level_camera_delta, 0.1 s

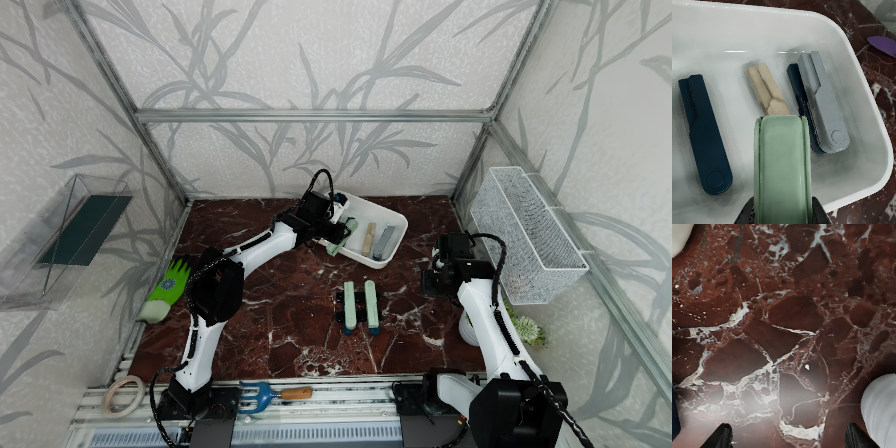R 287 731 363, 6 94 34, 100 -3 -9, 58. L 37 744 570, 63 65 42, 72 -29 -64, 26. Camera 891, 1 78 63, 100 -1 0

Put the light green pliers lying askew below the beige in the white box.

R496506501498498503499 L527484573509459491474
